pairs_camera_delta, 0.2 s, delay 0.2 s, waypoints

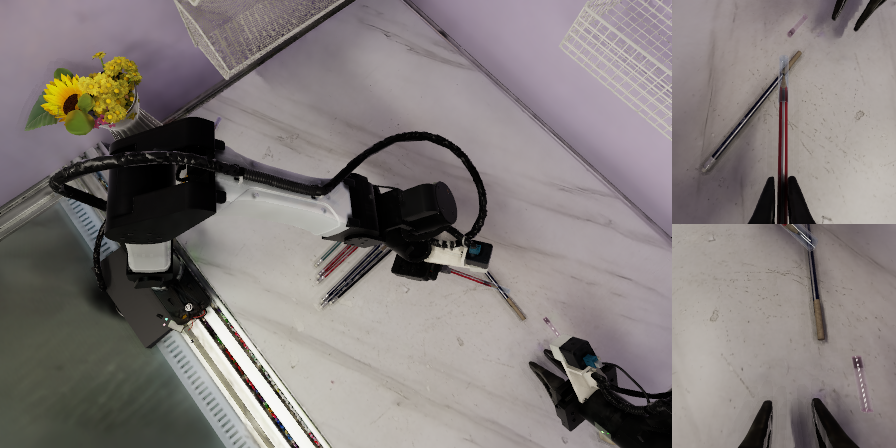R 341 228 706, -41 -35 84, 82 -54 18, 28. L 181 70 717, 64 44 63, -36 90 -26, 5. Camera 779, 0 -30 -96

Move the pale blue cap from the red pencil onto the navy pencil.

R: position x=+0 y=+0 z=+0 rotation rx=-0.3 ry=-0.1 rz=+0.2 grip=+1 | L: position x=+40 y=+22 z=+4 rotation rx=-1.7 ry=+7.0 rz=+24.2 grip=-5
